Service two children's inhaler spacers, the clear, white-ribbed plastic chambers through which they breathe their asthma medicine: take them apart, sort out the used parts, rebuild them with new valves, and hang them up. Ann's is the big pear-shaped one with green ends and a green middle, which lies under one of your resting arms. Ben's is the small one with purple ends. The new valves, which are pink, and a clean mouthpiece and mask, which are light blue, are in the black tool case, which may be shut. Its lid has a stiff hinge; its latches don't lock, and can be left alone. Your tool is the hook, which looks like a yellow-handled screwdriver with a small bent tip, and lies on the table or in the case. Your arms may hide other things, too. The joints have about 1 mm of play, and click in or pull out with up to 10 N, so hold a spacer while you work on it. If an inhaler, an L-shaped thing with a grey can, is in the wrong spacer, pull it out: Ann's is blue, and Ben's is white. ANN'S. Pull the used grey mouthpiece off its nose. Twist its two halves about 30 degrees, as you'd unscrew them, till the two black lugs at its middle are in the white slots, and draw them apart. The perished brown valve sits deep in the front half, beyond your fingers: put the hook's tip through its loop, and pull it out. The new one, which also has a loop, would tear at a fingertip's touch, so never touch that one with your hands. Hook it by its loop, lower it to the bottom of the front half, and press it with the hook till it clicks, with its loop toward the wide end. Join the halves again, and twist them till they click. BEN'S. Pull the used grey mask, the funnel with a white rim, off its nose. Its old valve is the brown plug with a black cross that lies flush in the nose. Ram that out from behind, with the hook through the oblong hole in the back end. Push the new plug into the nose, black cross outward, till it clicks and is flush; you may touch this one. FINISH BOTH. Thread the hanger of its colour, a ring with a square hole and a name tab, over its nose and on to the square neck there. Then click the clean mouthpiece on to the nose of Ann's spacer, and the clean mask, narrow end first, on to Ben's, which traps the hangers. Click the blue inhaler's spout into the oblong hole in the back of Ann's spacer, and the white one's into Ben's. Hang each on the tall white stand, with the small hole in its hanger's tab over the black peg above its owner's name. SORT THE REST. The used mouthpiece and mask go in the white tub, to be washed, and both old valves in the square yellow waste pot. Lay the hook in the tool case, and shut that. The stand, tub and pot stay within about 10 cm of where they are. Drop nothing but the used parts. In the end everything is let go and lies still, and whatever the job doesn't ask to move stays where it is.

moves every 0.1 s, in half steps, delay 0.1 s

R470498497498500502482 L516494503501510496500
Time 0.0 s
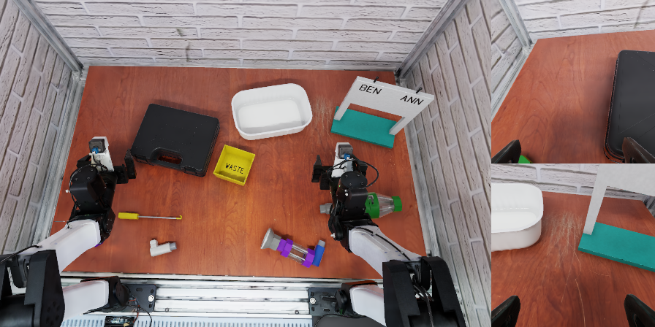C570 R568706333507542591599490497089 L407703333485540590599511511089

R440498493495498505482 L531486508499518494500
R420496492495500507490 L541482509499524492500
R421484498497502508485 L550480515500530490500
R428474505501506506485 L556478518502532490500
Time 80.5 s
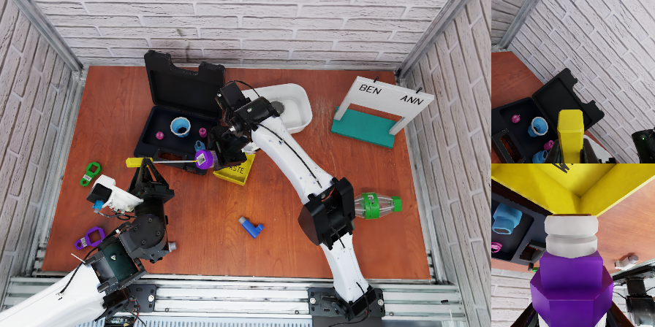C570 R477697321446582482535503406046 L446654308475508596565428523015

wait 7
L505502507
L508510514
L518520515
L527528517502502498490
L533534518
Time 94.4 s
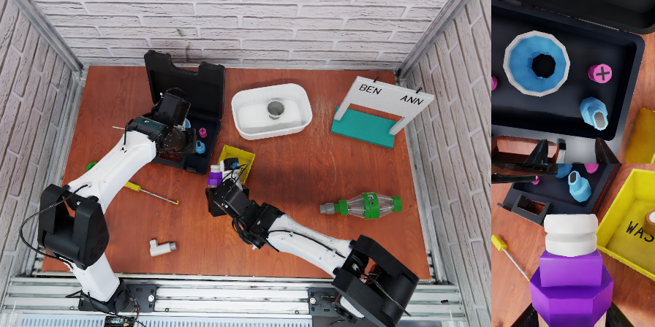C570 R480711307449566556586542530046 L460709344510593536599492494041

R486442508566476506490 L548500561539536509500
R486438510557482508490 L538502548531528508500
R486438508557482508490 L526496537526518505500
R487442502559480509490 L520486534522510502500
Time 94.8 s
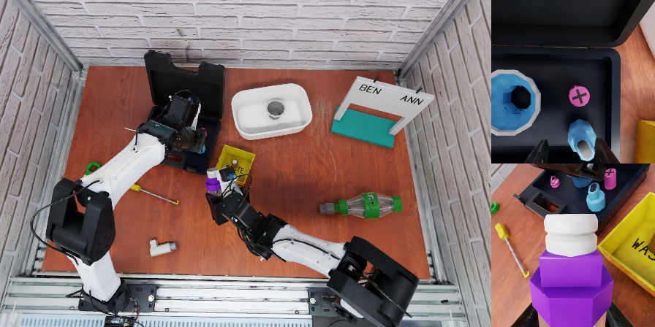C570 R479710307443555561582531548046 L465712348512590543598497478041

R492456497552482505490 L515480531518504499500
R494464497542486505490 L513480529518502499500
R492470499533490506490 L514482525516502499500
R494480497528492505490 L514482525516502499500
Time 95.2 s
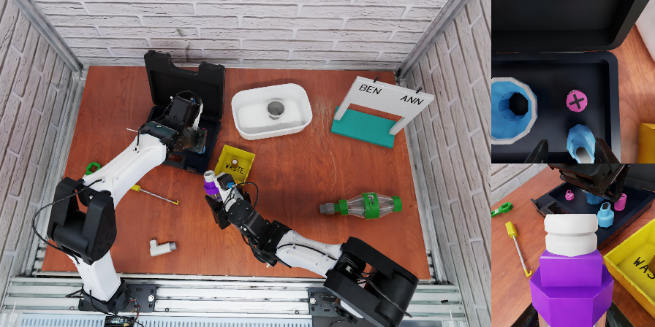C570 R479708306438545564577521560046 L465712349513588545597498477041

R497492493522492502490 L513484521512502500500
R499494492520492502490 L508488514508502499500
R499490496517494505490 L504492509
R496484497513496506490 L501494506
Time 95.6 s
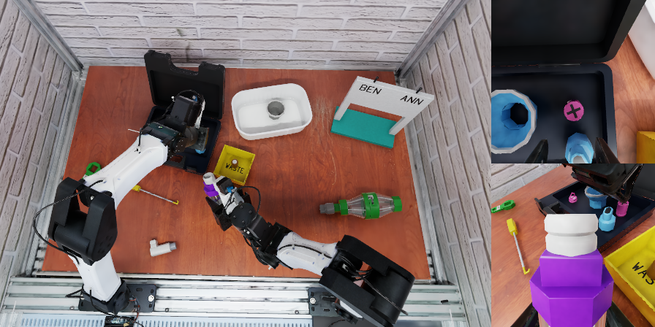C570 R479709306437543565576515564046 L467710351513586549597499476041

R494482497511498508490 L501496504
R494482497511498508490
R494482499511498508490
R496484499509498508490
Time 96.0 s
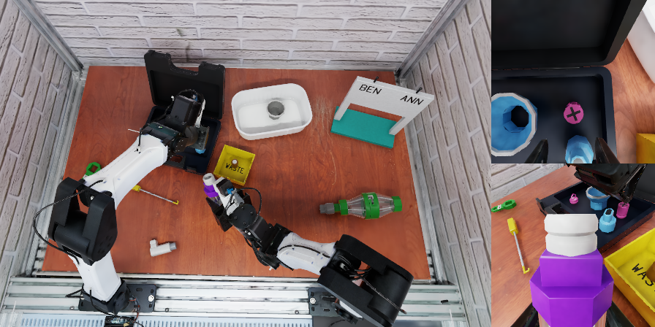C570 R479709305436541565575514565046 L467710352513586549597499476041

R496486499507500507490
R496488499503500505490
R498492500
R500496502
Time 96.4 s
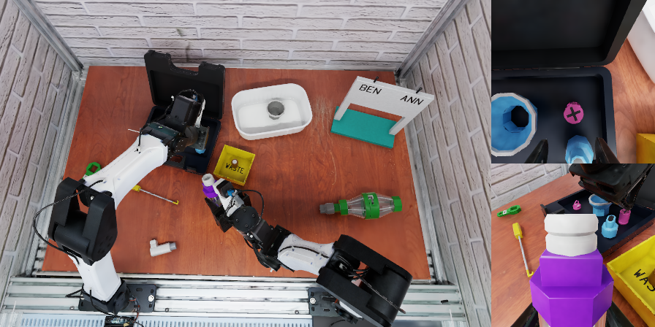C570 R479707305435538566574514566046 L467710352513586549597499476041

hold
hold
hold
hold
hold
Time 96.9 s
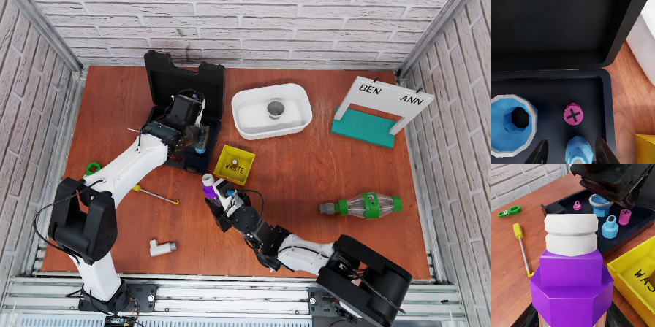C570 R478707305434538566574514566046 L467710352513586550597499476041

hold
hold
L503516509500506500493
L503528517500512500493
L506534521502514500500
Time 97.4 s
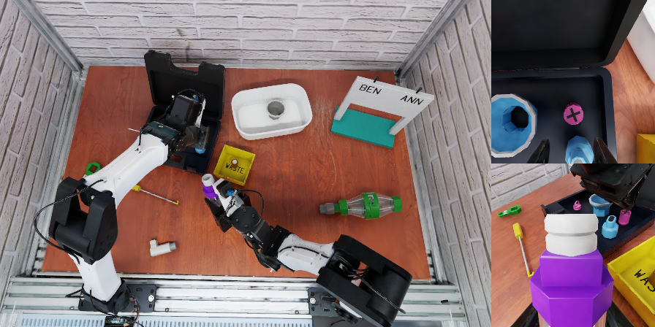C570 R479707305435538566574514566046 L467712352513586548597500474034

L506528523502512498500
R500496502 L504516525505506497500
R500496502 L504508525507504495500
R500494502 L504506525507502495500
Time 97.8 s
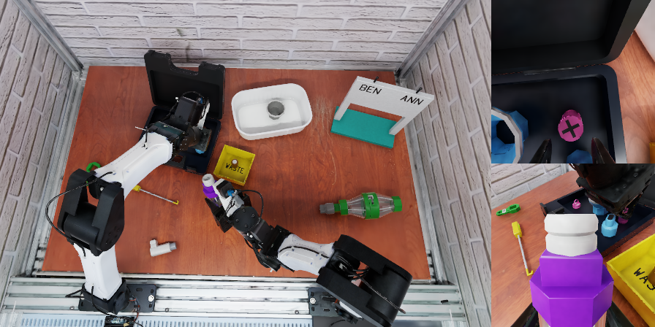C570 R479708305435538566574514565046 L468717354514587547595501470034

R500494502 L504508521505502495500
R500494502 L502510521
R500494502 L500510520
R500494502 L501504518
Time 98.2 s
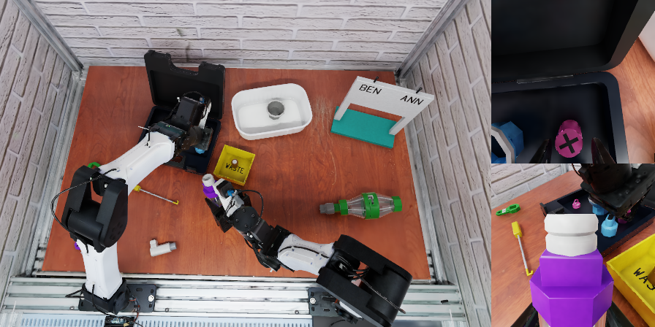C570 R479708305435538566574514565046 L469719355515587547595500469034

R500496502 L499498516
R500496502 L498494512
L498494512
L498494510
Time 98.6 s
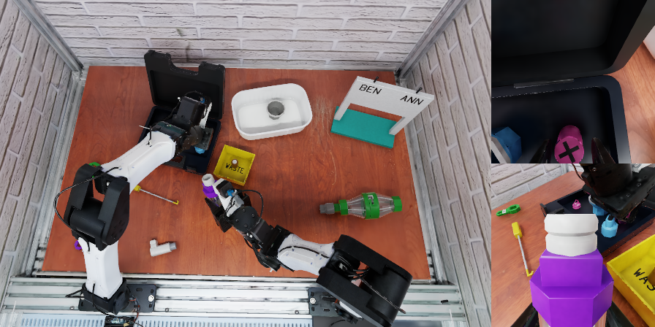C570 R479707305435538566574514565046 L469720356515587547595500469034

L498494510
L498496510
L499496506
hold
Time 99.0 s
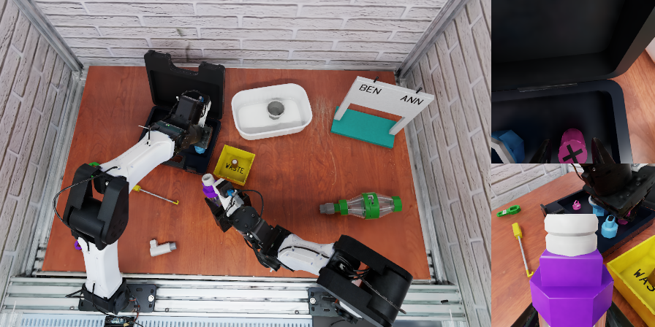C570 R479707305435538566574514565046 L469720357516586548595499469034

hold
hold
hold
L500500500500500500466
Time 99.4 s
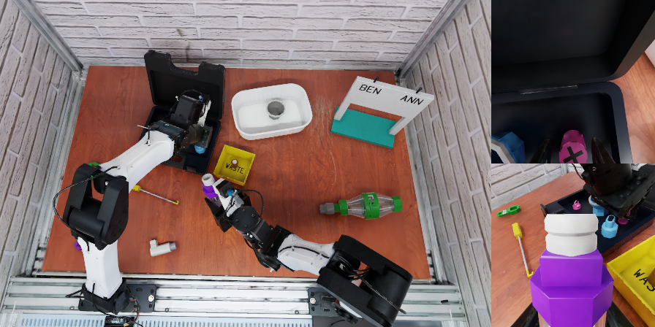C570 R479707305435538566574514565046 L469720357517586549595499469034

L500500500500500502466
L500500500500500502480
L500500500500500500480
L498502498500500502480
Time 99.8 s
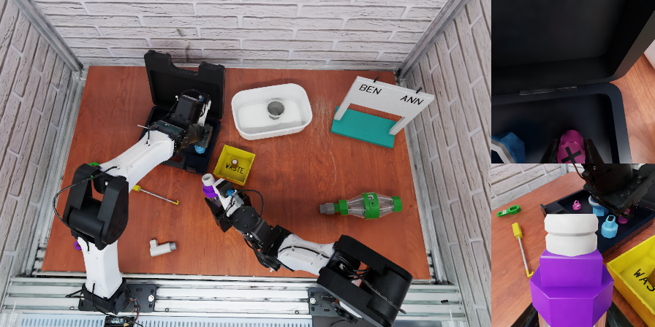C570 R479707305435538566574514565046 L469719358517586549595499469021

L497476491495500503490
L494448487493500503490
L496418475489500502490
L497396463488500500490
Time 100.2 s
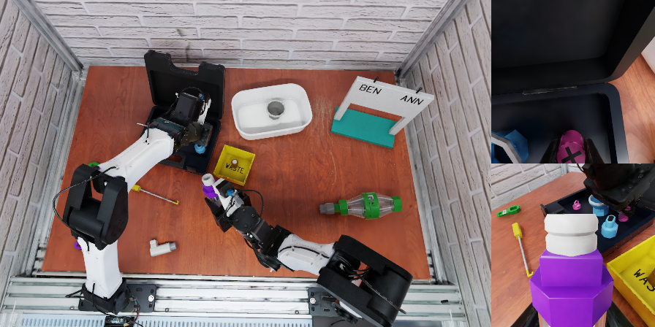C570 R479707305435538566574514565046 L469716358516587546595499469021

L504386423475498489490
L512380388467498478490
L517386361456498472490
L517396347448496472490
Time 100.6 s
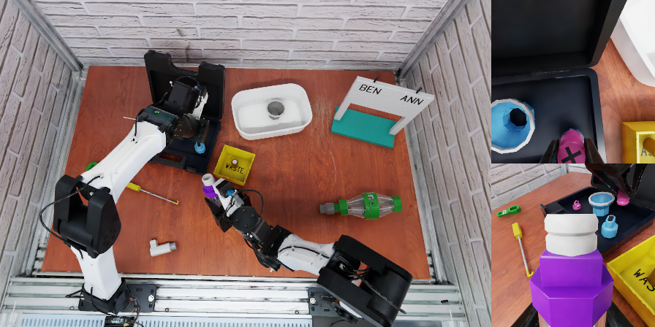C570 R479707305435538566574514565046 L469700348521591536595490470021

L521402347446494472490
L522406345444492474490
L522404354450492475490
L522402366456490476490
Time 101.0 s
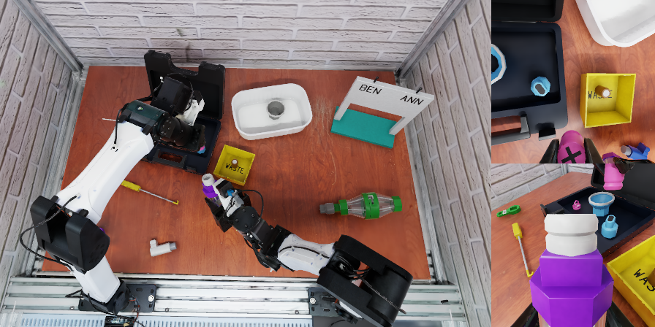C570 R479707305435538566574514565046 L472687331532593516593472477021

L519430394467492482490
L513460419476494488490
L509484439483496493490
L507496450487496496490
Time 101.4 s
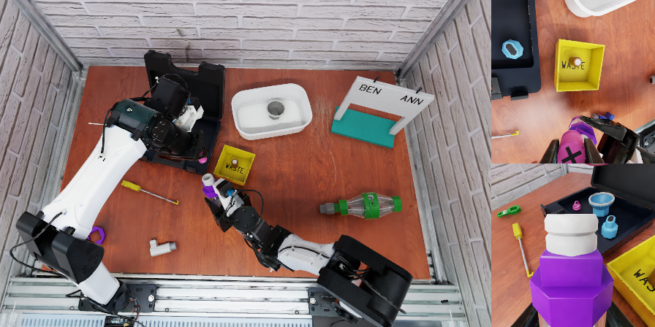C570 R479707305435538566574514565046 L474680322538592508591464482021

L505500452489498496490
L506496456491498494490
L504490464495498495490
L505486470497498495490
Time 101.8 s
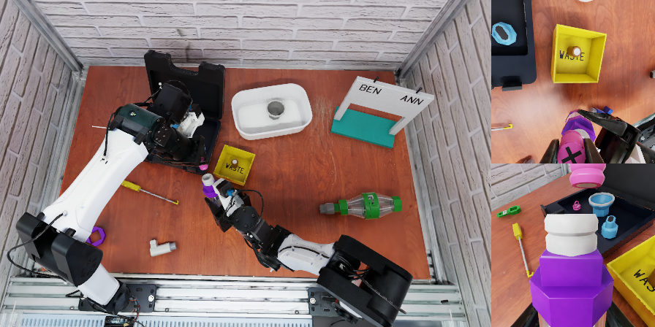C570 R479707305435538566574514566046 L475682319538592504591463485021

L505484474
L504484476
L502486476
L502486476
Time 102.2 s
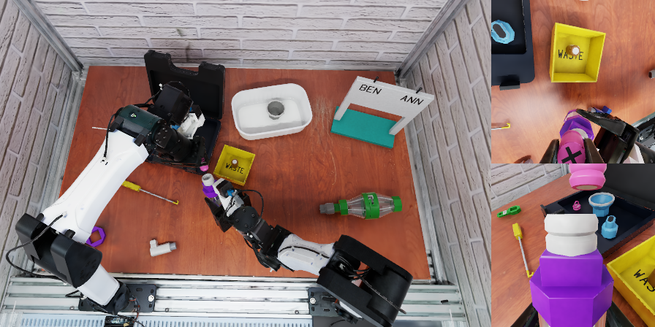C570 R479707305435538566574514566046 L475682318539592504591462485021

L502486480
L501490486
L499500492
L497504493
